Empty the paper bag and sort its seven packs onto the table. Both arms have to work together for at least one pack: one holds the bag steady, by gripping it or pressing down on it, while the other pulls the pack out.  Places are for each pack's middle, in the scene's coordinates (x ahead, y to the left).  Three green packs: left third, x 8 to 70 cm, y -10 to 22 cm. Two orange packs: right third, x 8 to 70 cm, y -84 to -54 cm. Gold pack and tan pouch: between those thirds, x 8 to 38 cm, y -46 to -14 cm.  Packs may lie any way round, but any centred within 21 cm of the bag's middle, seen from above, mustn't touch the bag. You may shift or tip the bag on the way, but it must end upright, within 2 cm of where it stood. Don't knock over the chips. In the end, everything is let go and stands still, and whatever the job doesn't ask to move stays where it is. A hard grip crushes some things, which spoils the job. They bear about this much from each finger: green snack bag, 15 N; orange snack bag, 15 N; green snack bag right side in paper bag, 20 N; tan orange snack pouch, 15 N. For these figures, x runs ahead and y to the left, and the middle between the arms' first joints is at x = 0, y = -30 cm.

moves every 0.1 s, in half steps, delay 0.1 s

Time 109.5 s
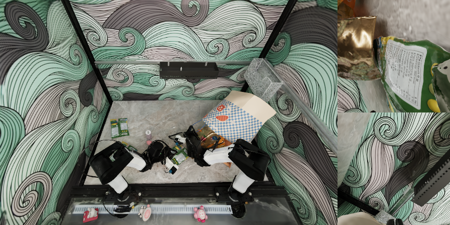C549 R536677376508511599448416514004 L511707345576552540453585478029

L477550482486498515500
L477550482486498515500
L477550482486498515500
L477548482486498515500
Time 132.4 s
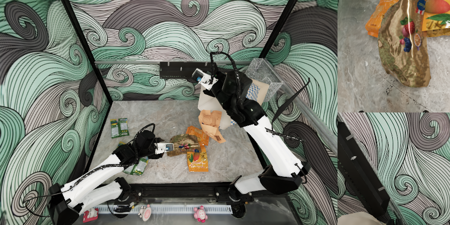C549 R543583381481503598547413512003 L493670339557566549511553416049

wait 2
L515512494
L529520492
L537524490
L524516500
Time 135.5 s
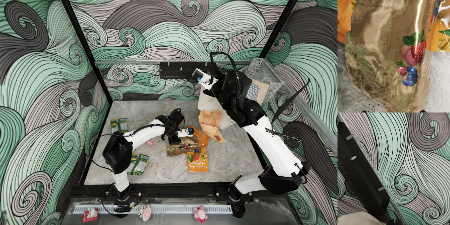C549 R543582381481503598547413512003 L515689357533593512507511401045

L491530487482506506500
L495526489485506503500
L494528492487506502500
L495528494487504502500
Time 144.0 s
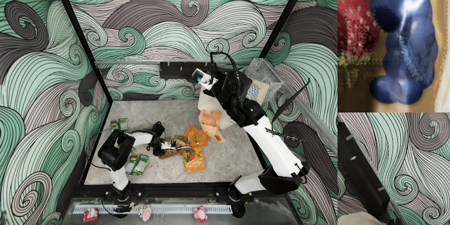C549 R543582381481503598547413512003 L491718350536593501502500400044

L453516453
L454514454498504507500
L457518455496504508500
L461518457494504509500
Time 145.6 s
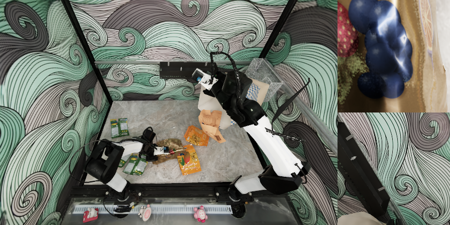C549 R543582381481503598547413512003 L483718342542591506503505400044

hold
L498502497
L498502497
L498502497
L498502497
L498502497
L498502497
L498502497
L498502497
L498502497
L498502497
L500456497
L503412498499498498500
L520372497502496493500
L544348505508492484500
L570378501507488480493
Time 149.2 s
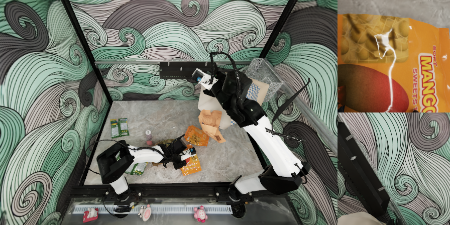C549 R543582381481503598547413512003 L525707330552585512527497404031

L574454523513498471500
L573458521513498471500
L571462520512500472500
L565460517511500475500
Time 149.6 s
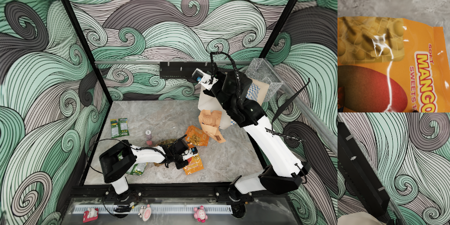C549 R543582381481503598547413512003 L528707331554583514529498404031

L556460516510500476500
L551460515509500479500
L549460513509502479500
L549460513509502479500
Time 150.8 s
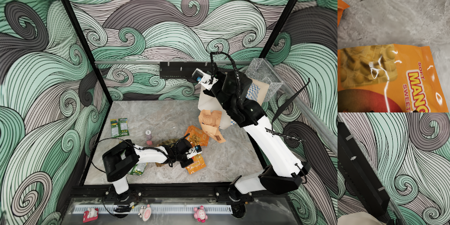C549 R543582381481503598547413512003 L536703333562577518529499404031

L500496500
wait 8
L497504500
L497510500
L497512500
L497518500
L497524500
L496528498
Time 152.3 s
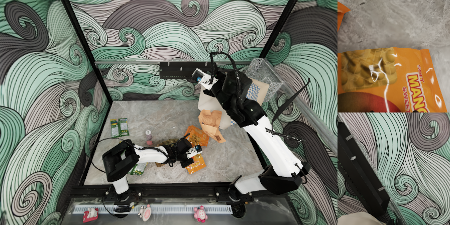C549 R543582381481503598547413512003 L537703333563576518528499404031

L494536495
L491546494
L488550494496500505500
L485554493496500508500
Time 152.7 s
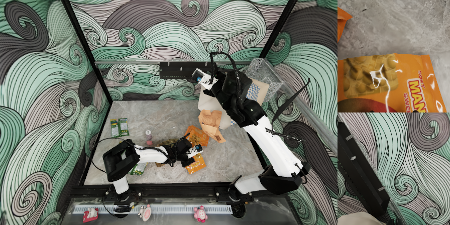C549 R543582381481503598547413512003 L538703334565574519528500404031

L487552492498500507500
L487548492496500505500
L485550493496500505500
L485552493498500507500
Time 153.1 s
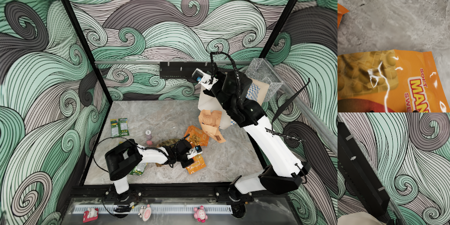C549 R543582381481503598547413512003 L538705334565574519528499404031

L487548492498500507500
L486552491496500508500
L481558491494500509500
L479560491495500511500
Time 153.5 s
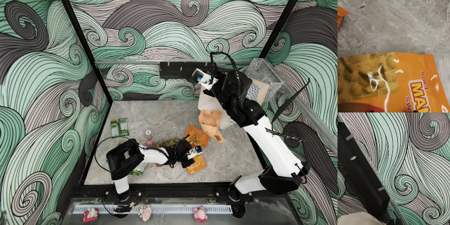C549 R543582381481503598547413512003 L539706334566573519528500404031

L476566488494500512500
L500500500500500500500
L500500500
hold
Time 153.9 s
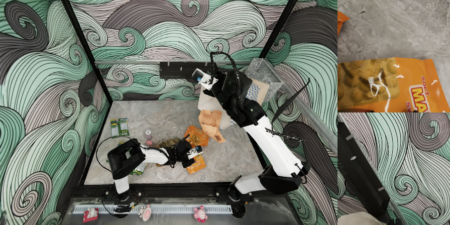C549 R543582381481503598547413512003 L540706335568571520528500404031

L496504498
L496506498
L494506499
L511508492498498504500
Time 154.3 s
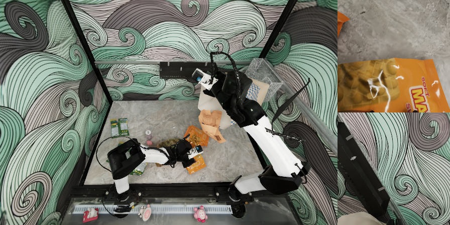C549 R543582381481503598547413512003 L540706335568571520528500404031

L525512484496494505500
L540516481498492507500
L545528480497490510500
L547538486496488508500
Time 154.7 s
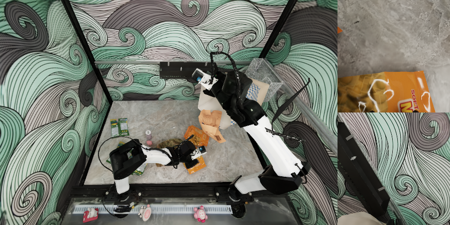C549 R543582381481503598547413512003 L545704332568571519528499404031

L544540493498488504500
L542536497500488500500
L527530500502490499500
L527524503503492498500
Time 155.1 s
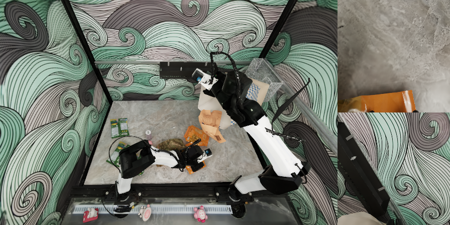C549 R543582381481503598547413512003 L553708330566572520530498405031

L527524503503492498500
L530524503503492498500
L527526500503494498500
L523524501503494498500
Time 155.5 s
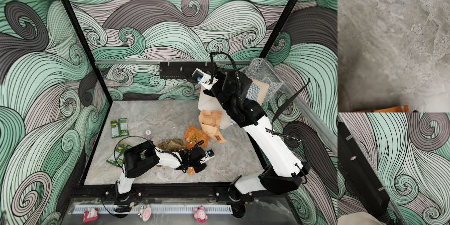C549 R543582381481503598547413512003 L557709330567571522532499405031

L521526502503494498500
L521526502503494498500
L520528500502494499500
L513524501
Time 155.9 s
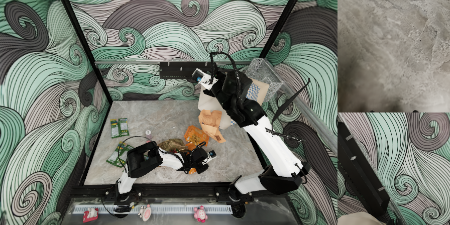C549 R543582381481503598547413512003 L560710329568569523533499406031

L507524502
L501526502
L501530502
L500500500500500500500
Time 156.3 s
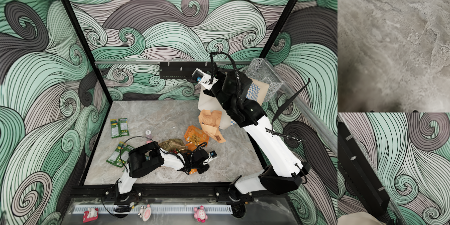C549 R543582381481503598547413512003 L561711329569569523533498406031

L500500500
hold
hold
hold
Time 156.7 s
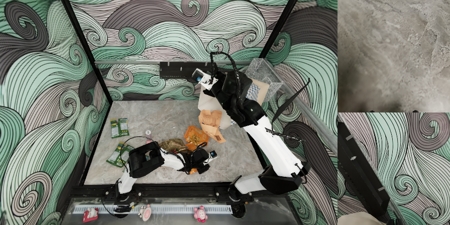C549 R543582381481503598547413512003 L561711329569569523533498406031

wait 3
L477496499499494506500
L460488497498488511500
L458490496498488511500
L452492495497486512500
L448502493496486515500
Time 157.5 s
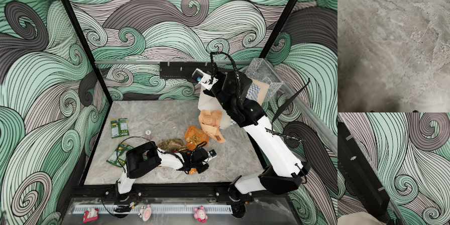C549 R543582381481503598547413512003 L559708329566571525536498407031

L445512493495486516500
L452512493498490514500
L458512493498492511500
L462514493497492510500
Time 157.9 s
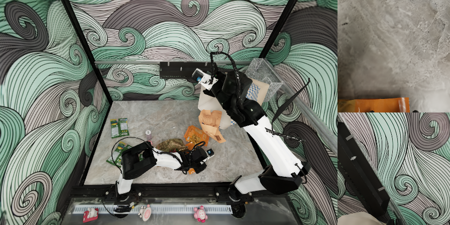C549 R543582381481503598547413512003 L554707329561574526541499409031

L464514494497494510500
L464514494499494508500
L462516496499494508500
L462518496497494510500
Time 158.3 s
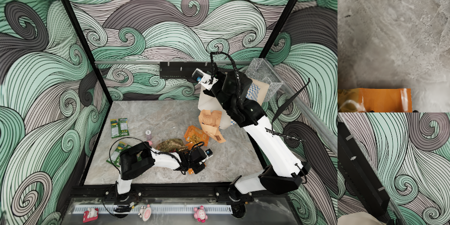C549 R543582381481503598547413512003 L551707329560576526542499409031

L466520498499494508500
L469520498500494510500
L472520498500494510500
L473520500500494510500
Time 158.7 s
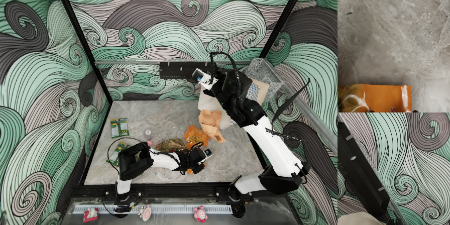C549 R543582381481503598547413512003 L550707328560576527543498410031

L473520500500494510500
L473520500500496510500
L474520499500496510500
L477520499499496508500
L484518499499498508500
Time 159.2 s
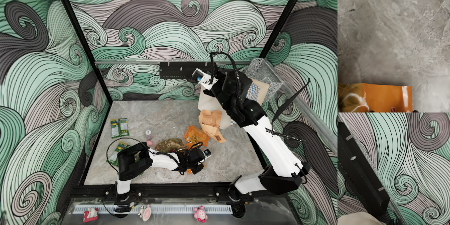C549 R543582381481503598547413512003 L549707328559576528544499410031

L486516498499498506500
L490514497
L490514497
L494512499
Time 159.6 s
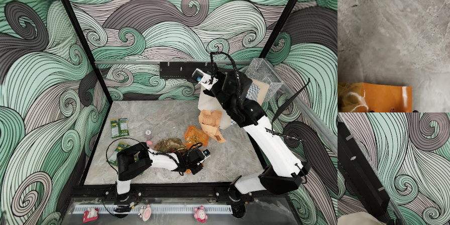C549 R543582381481503598547413512003 L548708328557577529545500411031

L496510498
L496510498
L496510498
L497508500
L497508500
hold
L521484505501502492500
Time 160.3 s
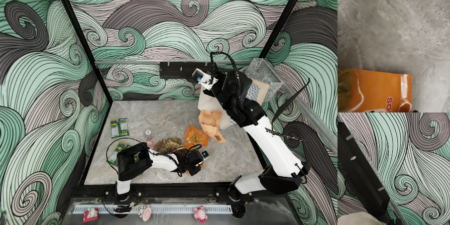C549 R543582381481503598547413512003 L545711327553580527545501411031

L521484505501502492500
L521484505501502492500
L520484503501502492500
L520484503501502492500
L517484503502502493500
L515484504501502494500
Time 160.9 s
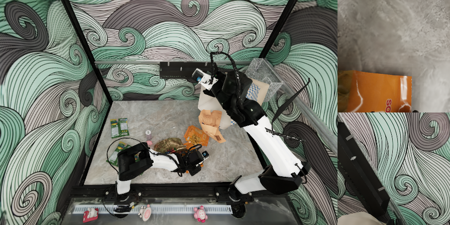C549 R543582381481503598547413512003 L545711327554580527545501411031

L514486502501502494500
L511494502
L504506499
L500510500
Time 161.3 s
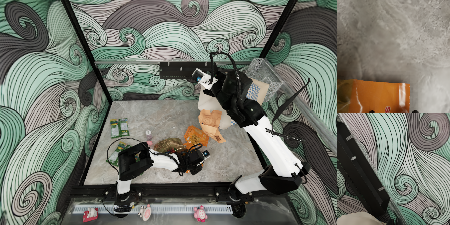C549 R543582381481503598547413512003 L547710328555578528545500411031

L499516498
L496520498
L493520498
L492524496
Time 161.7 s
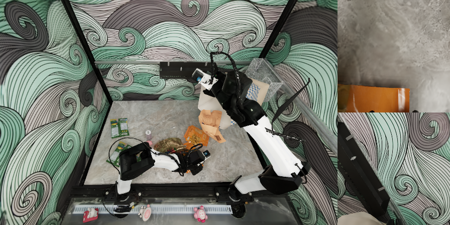C549 R543582381481503598547413512003 L548711328556578528545500411031

L489528495
L488528497
L485534496
L484534495
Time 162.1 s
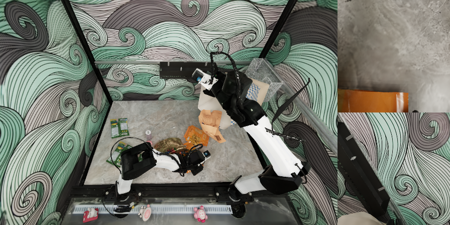C549 R543582381481503598547413512003 L549712328558577528545499410031

L482534496
L479538495
L478540494499500506500
L500500500500500500500
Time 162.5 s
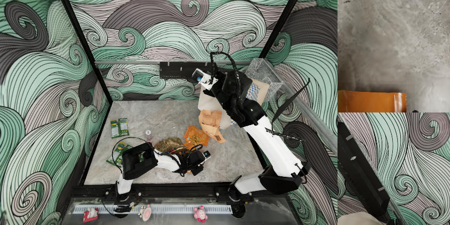C549 R543582381481503598547413512003 L550713328559576528544499410031

L500500500500500500500
hold
L496504498
L496504498
L492512496499500506500
L488522494496500508500
L482532493495500511500
L480542493493500515500
L489546491493500515500
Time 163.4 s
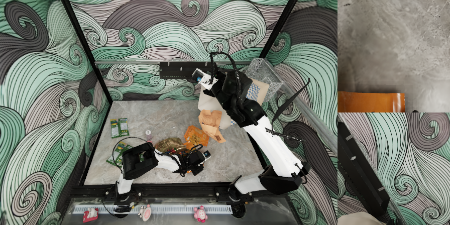C549 R543582381481503598547413512003 L550713329560575529544499410031

L496548491495498514500
L507548490495498514500
L515548489497496512500
L521548485497494512500
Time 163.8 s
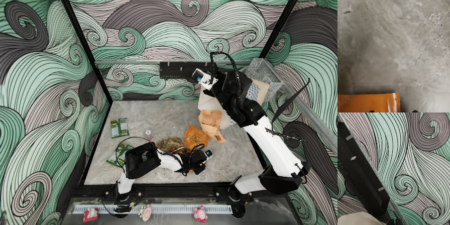C549 R543582381481503598547413512003 L554713330560574530546499411031

L525548480495496511500
L531548475494498509500
L533548474494500509500
L530548470494502509500
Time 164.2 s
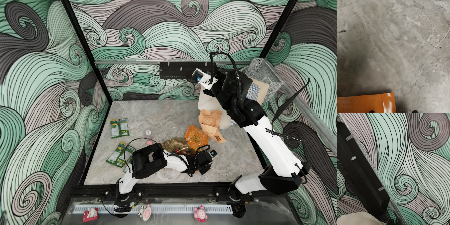C549 R543582381481503598547413512003 L562713332561572535549501413031

L512550469493502510500
L506550468491502511500
L503550470490502510500
L508550470490504510500
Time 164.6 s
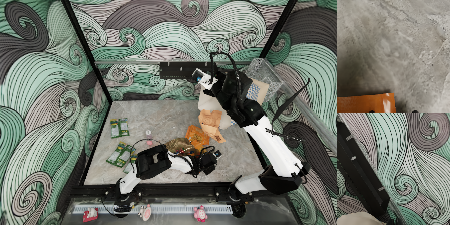C549 R543582381481503598547413512003 L568713331562570537549502413031

L504552468491504511500
L504552468491504511500
L501552467491504511500
L501554467491504511500
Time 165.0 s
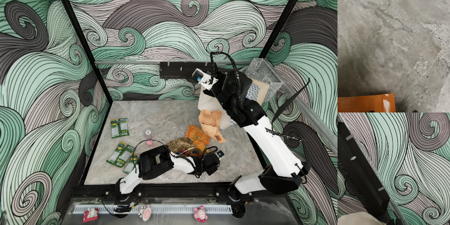C549 R543582381481503598547413512003 L572713331563568537549502413031

L499554468489504513500
L495554469489504513500
L488556469488504514500
L482556469488504514500
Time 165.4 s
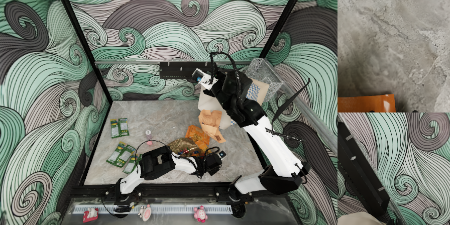C549 R543582381481503598547413512003 L574713331563568538550502413031

L482556469488504514500
L500500500500500500500
hold
hold
L498506497
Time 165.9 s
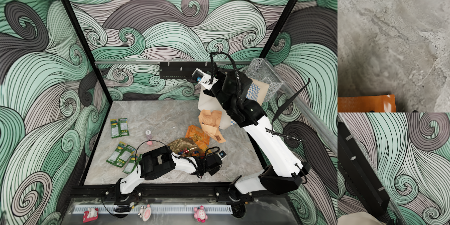C549 R543582381481503598547413512003 L575712331563567538550502413031

L498506497
L498506497
L498506497
L498506497
L498506497
L498506497
L498506497
L498506497
L498504497
L498504497
L498504497
L498504497
L498504497
L498504497
L499504498
L499504498
L499504498
L499504498
L499504498
L499504498
L499504498
L499504498
L499504498
L499504498
L499504498
L462478488
L426450477501502502500
L402438475505504504500
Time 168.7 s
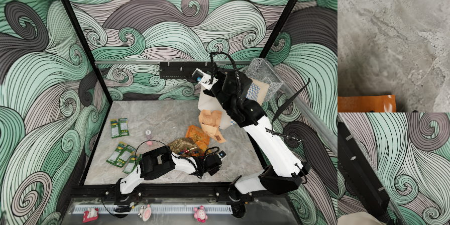C549 R543582381481503598547413512003 L573712330564568537549501413031

L405424485510504503500
L431398501517506493500
L463402510516504488500
L458408513519504489500
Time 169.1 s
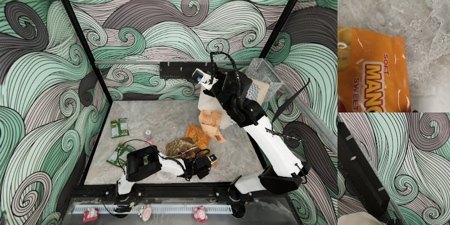C549 R543582381481503598547413512003 L556709324561572533544504410031

L447416512520506493500
L428420510522508496500
L427412516526514496500
L427410519532518496500
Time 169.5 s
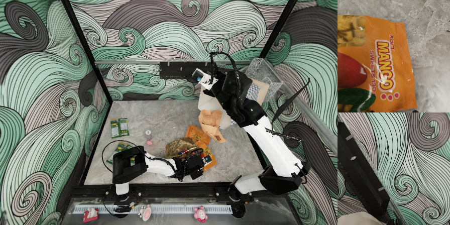C549 R543582381481503598547413512003 L546703322562572533538509408031

L429420517533518498500
L426428514534520500500
L425434515536522501500
L425438515534522502500
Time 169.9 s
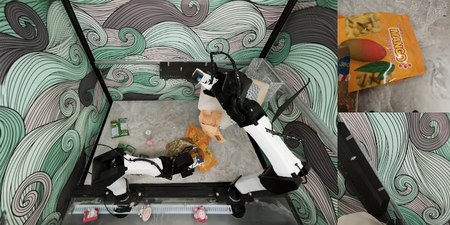C549 R543582381481503598547413512003 L534696322564569534528520406031

L421440518535522504500
L420444519535524504500
L424452518534524505500
L421458518536526506504
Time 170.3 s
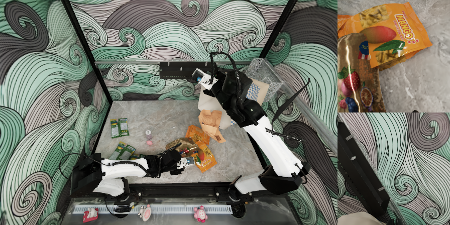C549 R543582381481503598547413512003 L521691324566567534515533407031

L420462519538530507500
L439470515532526506500
L437472516535528507506
L433476517536532508506
